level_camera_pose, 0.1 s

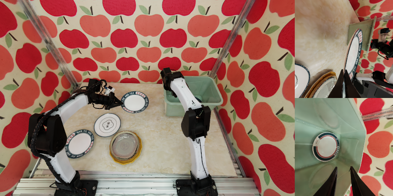R 249 595 548, 73 59 33, 59 -80 13, 31. L -162 632 474, 81 55 18, 54 -83 9, 5. Camera 793, 0 77 63, 100 0 0
R562649387573559533559420513031 L459658369581555518554417509005

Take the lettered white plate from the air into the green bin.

R561643384578551535550414513030 L460653366583553517552415507000
